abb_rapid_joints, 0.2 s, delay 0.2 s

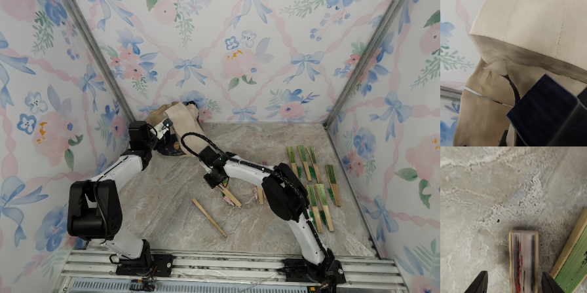R joints 48 130 101 -42 2 5, 347 67 36, 24 21 -95, 67 -74 1, 47. L joints 3 94 61 11 -2 53, 500 328 215, 92 6 -39, -27 -62 -74, 6. Camera -94 2 850, 62 4 -78, 3 -100 -3
T_ROB_R: MoveAbsJ [47.8,129.6,100.6,-42.3,2.4,5.4], vmax, fine, tool0;
T_ROB_R: g_MoveTo 47.1;
T_ROB_L: MoveAbsJ [2.6,94.1,61.1,10.8,-2.1,52.9], vmax, fine, tool0;
T_ROB_L: g_MoveTo 6.4;

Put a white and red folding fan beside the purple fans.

T_ROB_R: MoveAbsJ [47.0,130.8,98.1,-39.6,1.6,4.2], vmax, fine, tool0;
T_ROB_R: g_MoveTo 47.3;
T_ROB_L: g_MoveTo 0.0;
